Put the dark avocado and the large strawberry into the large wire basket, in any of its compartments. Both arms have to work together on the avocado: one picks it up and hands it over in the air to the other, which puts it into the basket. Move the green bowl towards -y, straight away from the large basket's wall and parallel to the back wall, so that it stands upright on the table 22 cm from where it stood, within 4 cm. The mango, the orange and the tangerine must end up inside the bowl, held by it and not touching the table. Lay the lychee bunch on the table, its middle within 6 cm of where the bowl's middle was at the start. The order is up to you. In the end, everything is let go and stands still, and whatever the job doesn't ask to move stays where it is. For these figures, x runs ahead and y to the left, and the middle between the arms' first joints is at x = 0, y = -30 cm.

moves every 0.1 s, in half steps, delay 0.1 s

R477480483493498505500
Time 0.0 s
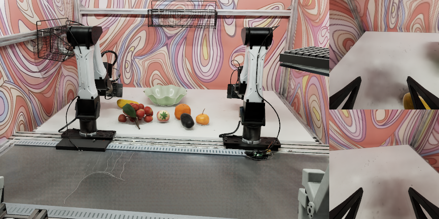C520 R592609620516537591598503481095 L431608626489541591599505510095

R453458465484496512500
R426430448477492517500
R413422434469492519500
R414440425457492520500
R415456419446494518500
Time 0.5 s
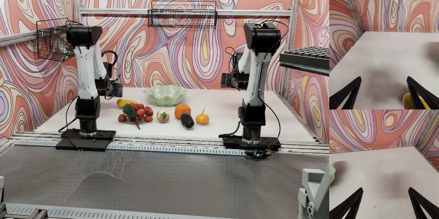C520 R578591613505543590599510489095 L431608626489541591599505510095

R427480416445494513500
R435494419445496508500
R463512431454500504500
R464506437461500501500
R462494440465498501500
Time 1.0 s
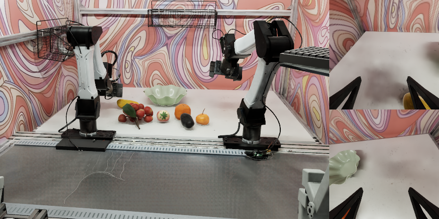C520 R564586601497565576599513493095 L431608626489541591599505510095

R449478440469496499500
R447472443469494499500
R449484440466494495500
R452498437464494491500
R450510433464494487494
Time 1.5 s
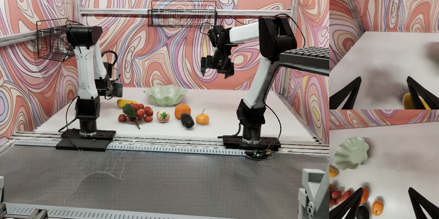C520 R551580592490577563599512500095 L431608626489541591599505510095

R452512434465494485494
R453514435467494482494
R456514439469494478500
R458520440470494476500
R461522442473494474500
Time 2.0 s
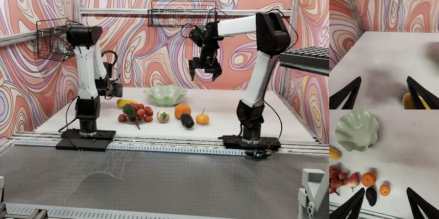C520 R536583582492588546599504510087 L431608626489541591599505510095

R463526443474496472495
R465528444478494470495
R466530447481496469495
R469534449483496468500
R470534451484496466495
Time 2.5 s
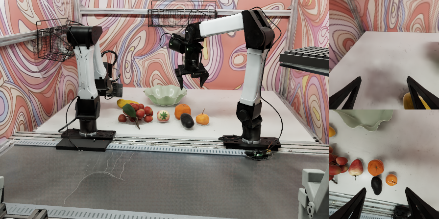C520 R524590572502594533598491519080 L431608626489541591599505510095

R471534454487494465500
R471532454491494463495
R474532456493494464500
R491520467496498470500
R500518475498500471500
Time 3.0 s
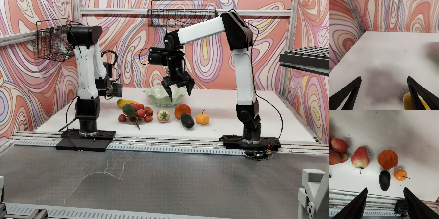C520 R513598563515595527593477528074 L431608626489541591599505510095

R504516480499502472500
R500518479499500472500
R504516480500498475500
R517514489500500479500
R525508496501502482500
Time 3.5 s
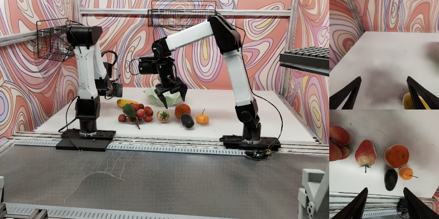C520 R509603560522594526591470530074 L431608626489541591599505510095

R527510501502502485500
R529516502500502484500
R530522500500500484500
R531524501500500484500
R528522499500500484500
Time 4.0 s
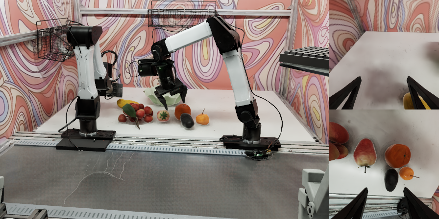C520 R510605560523594526590469530074 L431608626489541591599505510095

R527514501500500484500
R525510500500500484500
R528506499500500484500
R528506499500500484500
R528506499500500484500
R528506499500500484500
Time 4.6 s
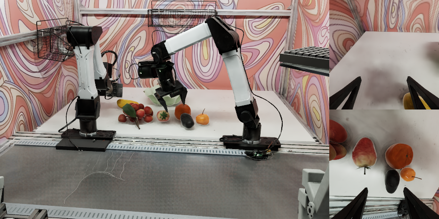C520 R510606560523593527590469530074 L431608626489541591599505510095

R524504497501500487500
R522502498500500488500
R515498497499500493500
R508498498
R505500498
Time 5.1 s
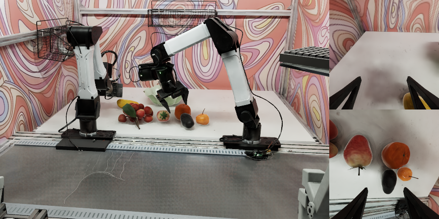C520 R512606560528592527588464530074 L431608626489541591599505510095

hold
hold
hold
hold
R514514499501506503500
R533530498503510504500
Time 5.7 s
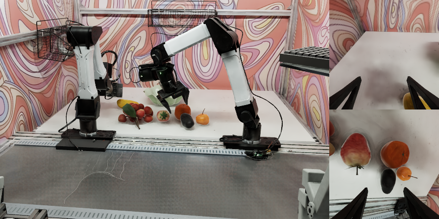C520 R513607560530592527588463530074 L431608626489541591599505510095

R540544502503512506500
R527536508507512513500
R506524515509510516500
R496520516509506516500
R490518518509504516500
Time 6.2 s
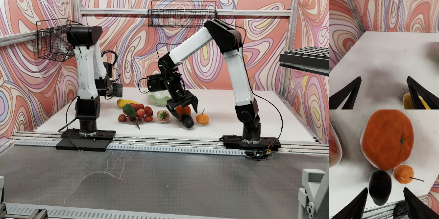C520 R523617559535591524588460525074 L431608626489541591599505510095

R491514516508502514500
R489508517508502514500
R487504516507500513500
R488506514505500512500
R490506515506500510500
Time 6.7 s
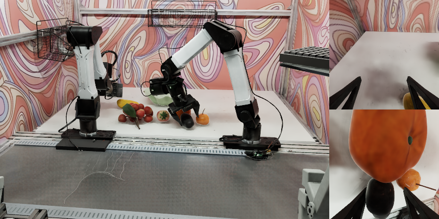C520 R524621561533591524590462522074 L431608626489541591599505510095

R491508513504498509500
R490504510504498509500
R492502510503498506500
R492502510503498506500
R492502510502498505500
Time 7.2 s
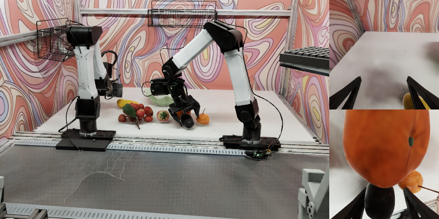C520 R525622561532591525590463522074 L431608626489541591599505510095

R491502509502498505500
R492502510502498505500
R491502509502498505500
R492502507502498505500
R492502507
R492502507
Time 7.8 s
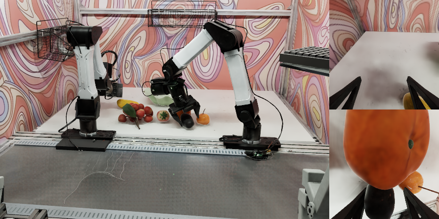C520 R525622561532592525590463522074 L431608626489541591599505510095

R488502505501490503510
R486502504497480501510
R481502501492468498506
R472504496486460497500
R470504492482452495500
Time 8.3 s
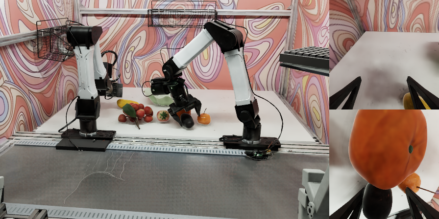C520 R525621562533591527586460532083 L431608626489541591599505510095

R469504490481450494500
R467504486480446491500
R466504483478444490500
R464504482476444489500
R467504482476446489500
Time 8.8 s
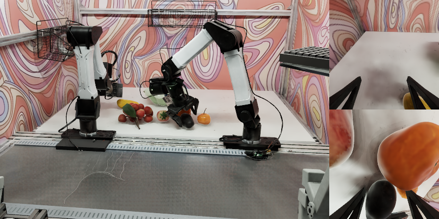C520 R523621562531591528570458558083 L431608626489541591599505510095

R468502480477446487500
R470502479475444486500
R471502477475444486500
R473502478475444486500
R473500478475444486500
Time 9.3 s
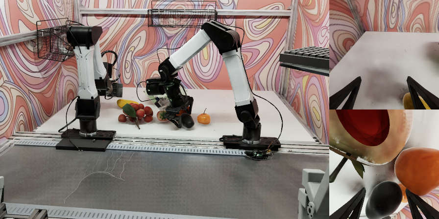C520 R520621561530591529546460579083 L431608626489541591599505510095

R473500478476444485500
R474498481476444485500
R474498481476444485500
R473496483476446485500
R472496480478446486500
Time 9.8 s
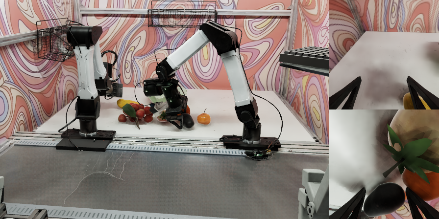C520 R518621559531591528515466593083 L431608626489541591599505510095

R472496480477448487500
R475496479479450488500
R477498483481460489500
R481498485484468491500
R484498484487478495500
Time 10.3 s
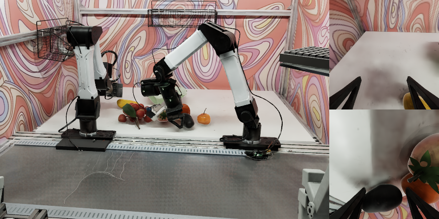C520 R516621558531591528490473596083 L431608626489541591599505510095

R487498486490486497500
R487498486491490500500
R487498486493492501500
R485498485493494501500
R488498489495496502500
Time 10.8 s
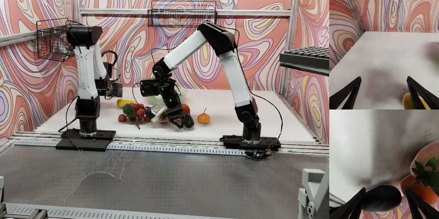C520 R515620557530591528484476596083 L431608626489541591599505510095

R493500492
R500500496
hold
hold
hold
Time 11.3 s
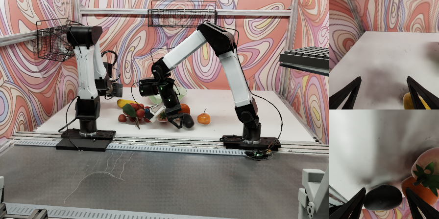C520 R514620556530592526484478596083 L431608626489541591599505510095

hold
R490470492501504503500
R484438484503508504500
R485430485508522511496
R497436489511538517500
R516452495512548520495
R518458501512554523500
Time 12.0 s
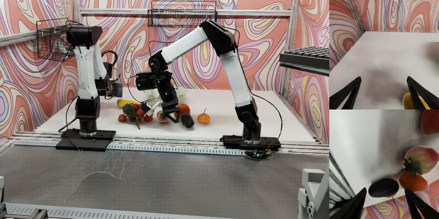C520 R512612554529592526494475597079 L431608626489541591599505510095

R513464505512556527500
R515470506514558528500
R518474508512560527500
R520478509512560527500
R519482511512560527495
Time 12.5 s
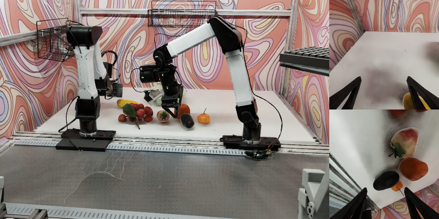C520 R513607554523594524526470592078 L431608626489541591599505510095

R519486511514562528495
R514488512514562528500
R511488513513562530500
R508490514514562533500
R510490515514562533500
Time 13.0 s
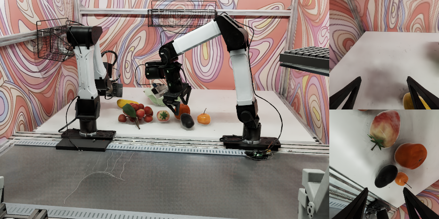C520 R517606555521595523557469576073 L431608626489541591599505510095

R509492516514562533500
R506492517514562533500
R506498517514562533500
R506500517514560533500
R506508522512560532500
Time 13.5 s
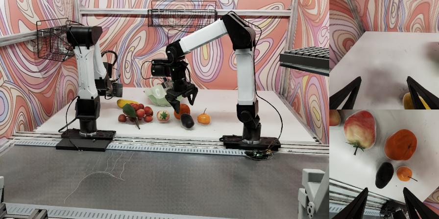C520 R520606556516596523582475551073 L431608626489541591599505510095

R504514525512558532500
R501532528511546526500
R498542529511532522500
R491534525510520519500
R487530527509514516500
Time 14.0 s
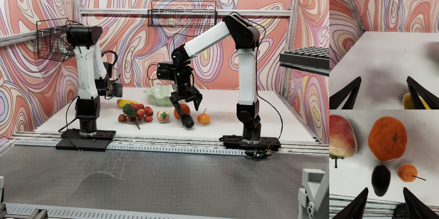C520 R523612558513597522593480531073 L431608626489541591599505510095

R485528526508510514500
R488532525508510511500
R493532521504508509500
R494526519504506509500
R494522519505506507500
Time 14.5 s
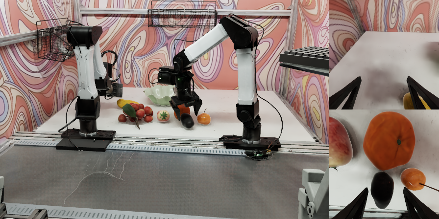C520 R523617560511597523594483528073 L431608626489541591599505510095

R494522519505504507500
R495524518505504507500
R498522517505504507500
R496516516505504507500
R494510515506504506500
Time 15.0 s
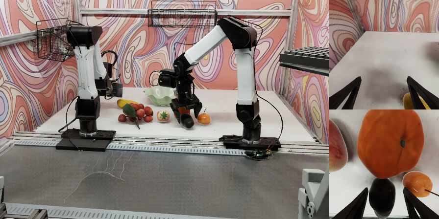C520 R523620561510597523595484527073 L431608626489541591599505510095

R495508513504504505500
R496506511504504505500
R496504511504504505500
R495504513504504505500
R496504511504502505500
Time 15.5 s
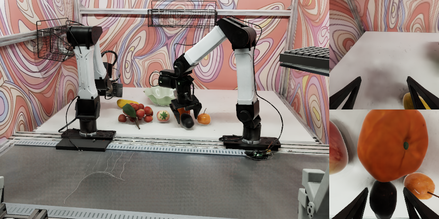C520 R522621562509597524595485527073 L431608626489541591599505510095

R500504509
R500502504
hold
hold
hold
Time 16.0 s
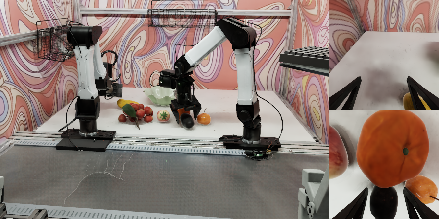C520 R522621563508597525596486526073 L431608626489541590599505510095

hold
hold
R502498501500500500460
R502498501500500500460
R502498501500500500460
R500498500500500500460
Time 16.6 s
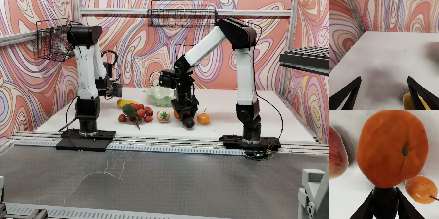C520 R522621563508597525596486525041 L431608626489541590599505510095

R500498500500500500460
R500498500500500500460
R513466489 L514470483507504495500
R525436480 L528440465513508489500
R519424486501504507490 L537418454518512485491
